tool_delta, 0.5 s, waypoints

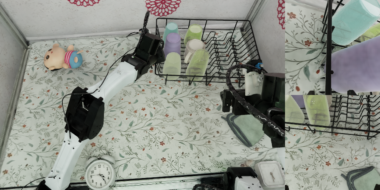R 286 578 306, -5 71 70, 100 0 6, 92. L 51 726 592, 34 60 72, 88 -47 -3, 35. Camera 835, -2 88 47, 100 2 0

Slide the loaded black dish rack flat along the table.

R500500500499500500501 L501499499500501499465
